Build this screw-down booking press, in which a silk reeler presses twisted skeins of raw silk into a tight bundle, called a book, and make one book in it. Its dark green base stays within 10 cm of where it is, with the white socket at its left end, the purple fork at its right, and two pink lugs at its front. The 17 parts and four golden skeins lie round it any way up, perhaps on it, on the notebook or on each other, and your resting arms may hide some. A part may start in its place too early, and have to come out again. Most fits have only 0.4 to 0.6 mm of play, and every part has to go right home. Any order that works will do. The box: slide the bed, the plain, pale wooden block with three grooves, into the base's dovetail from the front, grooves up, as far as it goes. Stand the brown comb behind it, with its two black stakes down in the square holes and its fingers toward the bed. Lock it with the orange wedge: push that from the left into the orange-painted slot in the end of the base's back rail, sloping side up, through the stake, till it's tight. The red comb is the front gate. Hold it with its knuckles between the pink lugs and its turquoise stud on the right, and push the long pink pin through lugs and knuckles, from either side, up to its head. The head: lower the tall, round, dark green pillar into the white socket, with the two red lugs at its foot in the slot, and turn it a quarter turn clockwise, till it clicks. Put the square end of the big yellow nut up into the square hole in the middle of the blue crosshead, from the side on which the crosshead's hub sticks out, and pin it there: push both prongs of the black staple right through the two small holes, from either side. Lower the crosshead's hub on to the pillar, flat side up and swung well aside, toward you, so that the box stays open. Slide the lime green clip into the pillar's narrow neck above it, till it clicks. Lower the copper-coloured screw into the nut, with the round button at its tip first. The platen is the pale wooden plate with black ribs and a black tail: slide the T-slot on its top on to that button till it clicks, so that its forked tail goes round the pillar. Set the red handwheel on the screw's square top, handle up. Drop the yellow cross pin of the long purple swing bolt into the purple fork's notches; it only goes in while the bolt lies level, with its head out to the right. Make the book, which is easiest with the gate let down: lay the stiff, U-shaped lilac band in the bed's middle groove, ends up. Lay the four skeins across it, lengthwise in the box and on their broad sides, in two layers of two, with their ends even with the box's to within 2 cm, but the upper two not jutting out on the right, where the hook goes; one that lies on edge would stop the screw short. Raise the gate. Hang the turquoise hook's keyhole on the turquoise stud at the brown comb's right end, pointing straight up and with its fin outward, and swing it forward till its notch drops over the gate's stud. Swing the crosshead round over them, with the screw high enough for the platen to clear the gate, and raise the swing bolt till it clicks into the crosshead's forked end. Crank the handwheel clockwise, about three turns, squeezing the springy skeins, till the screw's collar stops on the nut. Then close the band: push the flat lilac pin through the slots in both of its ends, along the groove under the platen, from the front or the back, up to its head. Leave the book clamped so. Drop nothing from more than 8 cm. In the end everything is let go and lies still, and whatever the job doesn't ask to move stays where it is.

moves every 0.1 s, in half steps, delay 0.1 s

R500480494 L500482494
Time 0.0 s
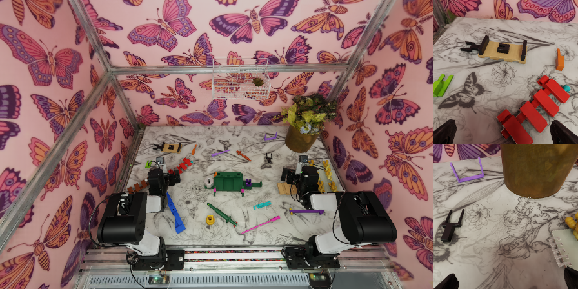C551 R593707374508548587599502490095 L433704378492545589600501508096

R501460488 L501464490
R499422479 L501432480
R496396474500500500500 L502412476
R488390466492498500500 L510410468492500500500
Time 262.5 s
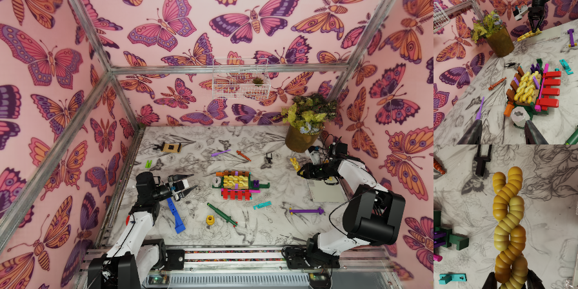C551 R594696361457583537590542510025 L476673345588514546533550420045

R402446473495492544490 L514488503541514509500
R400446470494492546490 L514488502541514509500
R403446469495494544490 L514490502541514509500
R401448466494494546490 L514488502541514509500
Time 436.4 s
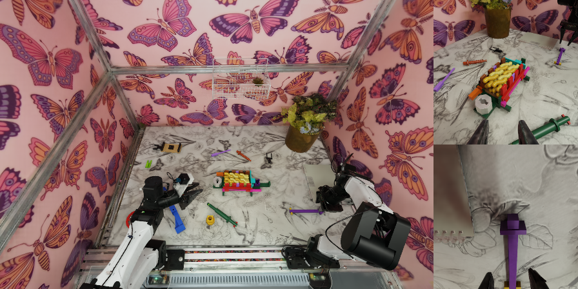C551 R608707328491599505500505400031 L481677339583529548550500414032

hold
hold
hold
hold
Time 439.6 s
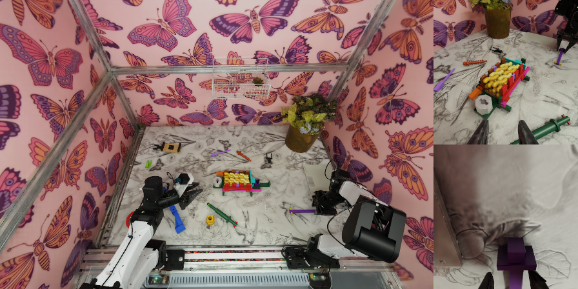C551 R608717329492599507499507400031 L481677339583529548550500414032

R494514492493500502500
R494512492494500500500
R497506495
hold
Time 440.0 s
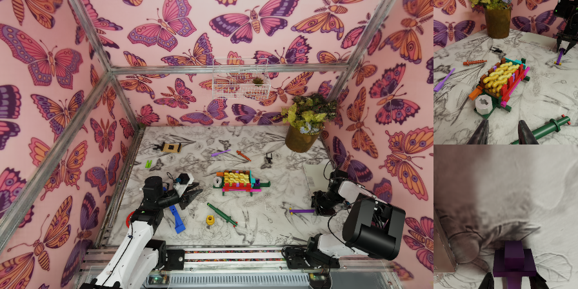C551 R607719328491599505499505400031 L481677339583529548550500414032

hold
hold
hold
R500500500500500500469
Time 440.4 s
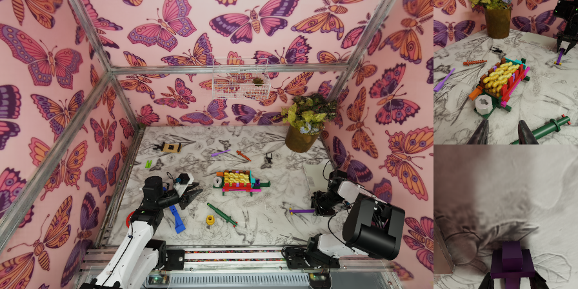C551 R607719328492600504499504400031 L481677339583529548550500414032

R500500500500500500469
R500500500500500500487
R500500500500500500489
R500500500500500500489
R500500500500500500489
R500480500 L517506496500494500500
R500462500 L533512494500488498500
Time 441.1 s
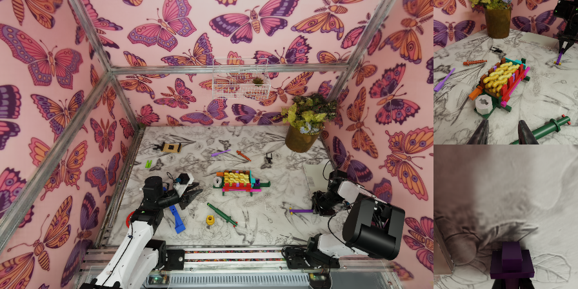C551 R607719328492600504499504400012 L481678339583529548550500414032

R498432501 L550518492501480496500
R498408510 L549514500503470495500
R477414531504500501490 L542506513506464493500
R457434540 L533500523508458492500
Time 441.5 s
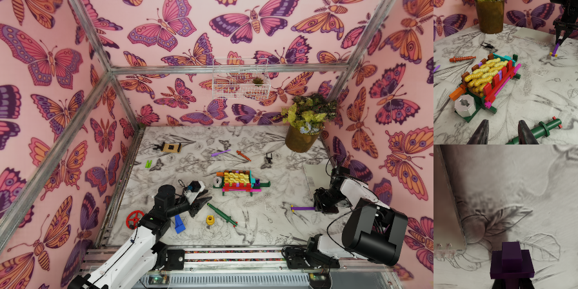C551 R607711329493600505499505400012 L491684333582532548550500414032

R448458540496502507490 L519490532508458492500
R447470546494506507490 L519492530509460490500
R446476556496510507490 L522492526509462490500
R442476564499510506490 L526492521509464490500
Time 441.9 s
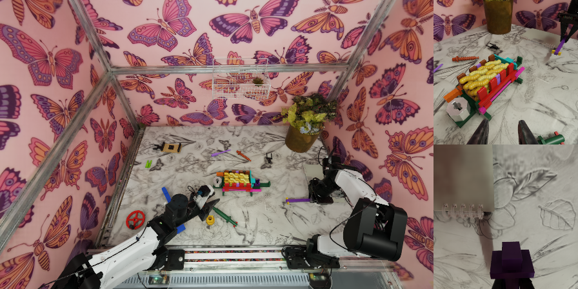C551 R600705336493600504502504400012 L498686332576531557560501420032

R441476568500510506490 L530492518509464488500
R441476569500510506490 L532490521510462486500
R444476566500510508490 L534484519510462484500
R441476568500510508490 L539482518511460482500
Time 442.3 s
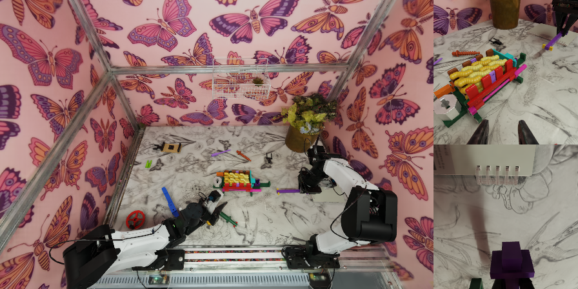C551 R591703347492600503501503400012 L505693331569533564567504426032

R440476565500510508490 L549474519514458479500
R441478561500508508490 L553466520515458475500
R444484550498508508490 L560470517513456472500
R447488538499508506490 L562474514513454472500
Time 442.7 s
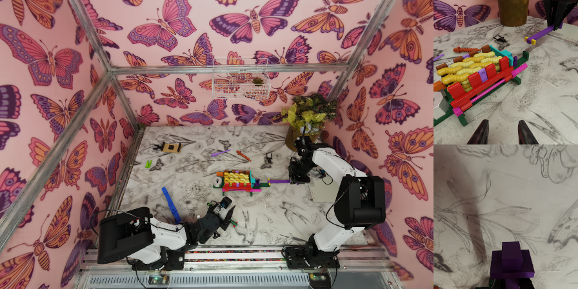C551 R582701357491600504500504400012 L514697329560531574576507435032

R449492528499506506490 L563482512510456476500
R456500518499504506490 L553488510508458477500
R466506512499504506490 L539490510507460481500
R473508510499504506490 L531496508506466485500
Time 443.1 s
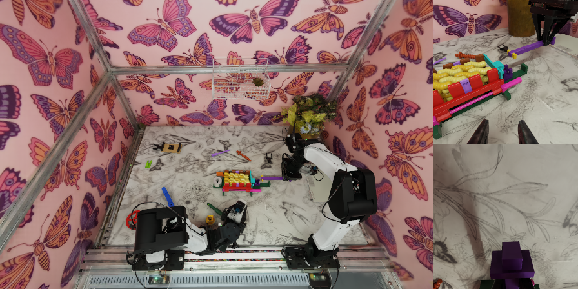C551 R576701361491600503498503400012 L526698328550523583585505448032

R476508512501504504490 L523500508505470489500
R479506511503502505490 L515500508502476492500
R483510510503502505490 L511502507501480494500
R490514508 L509504504500484498500
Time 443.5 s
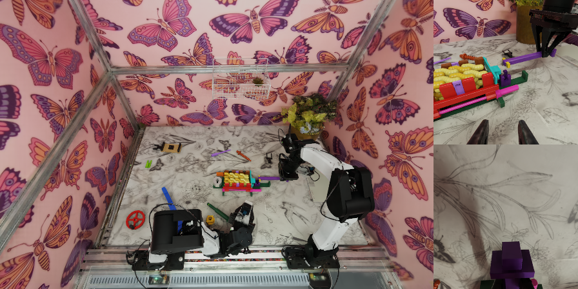C551 R573703362491599504497503400012 L531698328542519589591501458032

R493520502 L512510503502486500500
R493522502 L512512501501486502500
R493522502 L512512501501486502500
R493520504 L512512501501486502500
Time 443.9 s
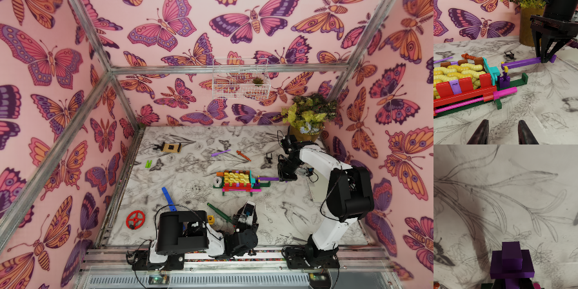C551 R573705362490599504497504400012 L533699328538518591592500462032

R493514504 L506510501501490502500
R493510502 L501510502501492502500
R493506502 L497506503501494502500
R494504500 L497504503500494502500
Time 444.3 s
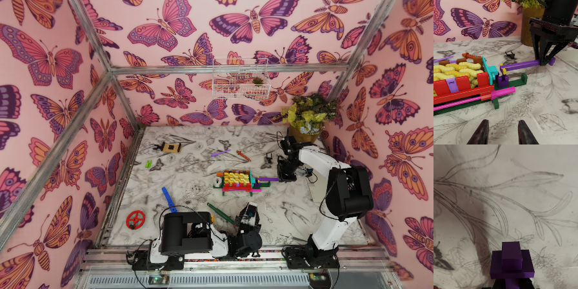C551 R573707362490599505497504400012 L534699328535517592593500464032

R494504500 L499504504
R494504500 L499504504
R494504500
R496502501
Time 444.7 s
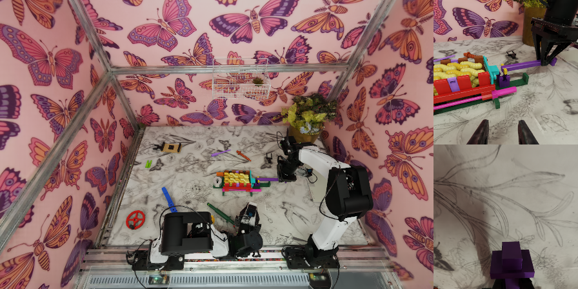C551 R572707362490599504497504400012 L534699328534518592594499466032

L498504501
hold
hold
hold
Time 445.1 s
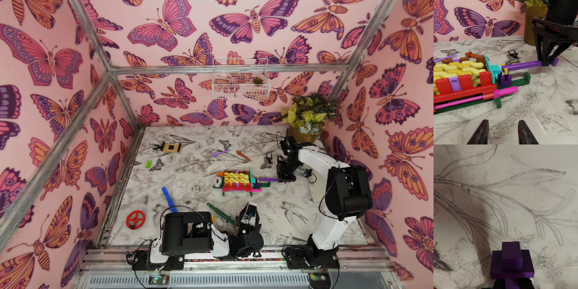C551 R572707362489599504497503400012 L534700328533518593594500467032

hold
R500500500
R500502500502498499490
R500506500
R500508500
R499508498
R499506498
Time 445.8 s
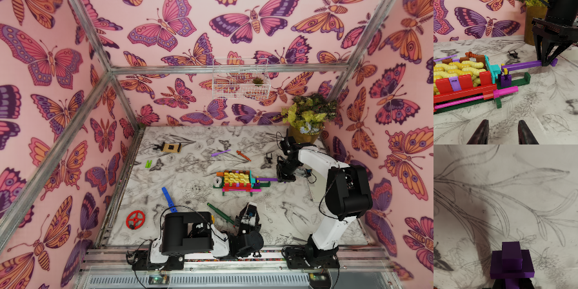C551 R572708363489599505497504400012 L534700328533518593594500467032

R499504496
R499504496
R500504494
R499504496
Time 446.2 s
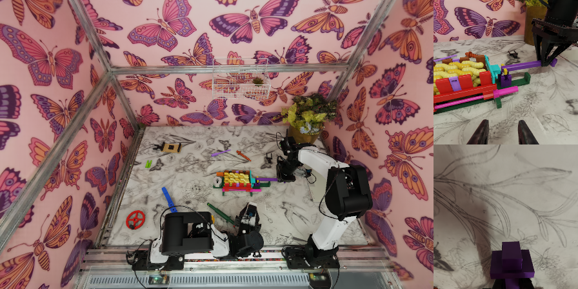C551 R572708363489599505497505400012 L534700328533518593594500467032

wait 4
R502502500
R502506500498498500490
R502508499
R502512499
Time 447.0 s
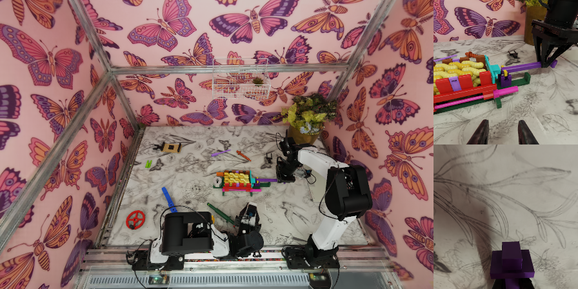C551 R572709362489599504497504400012 L534700328533518593594500467032

R502514500
R502518500
R501520502
R502526500
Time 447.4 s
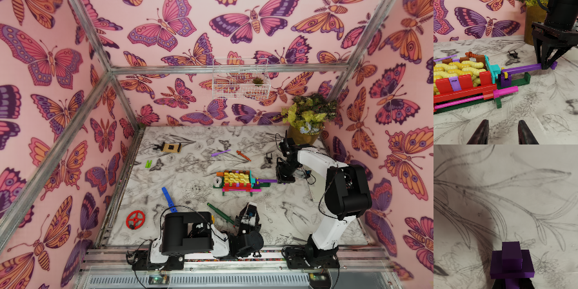C551 R572710362489599504498504400012 L534700328533518593594500467032

R501518502
R501510502
R501502502
hold
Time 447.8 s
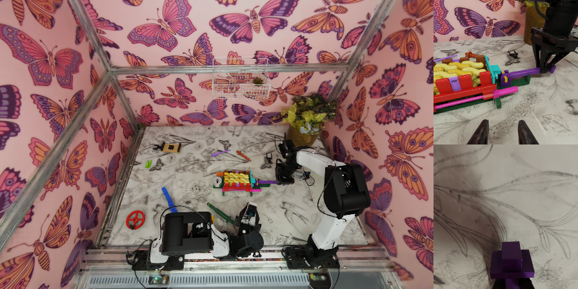C551 R572713362489599504498503400012 L534700328533518593594500467032

hold
R501502502500498500514
R501502502500498500513
R502502500500498500511
hold
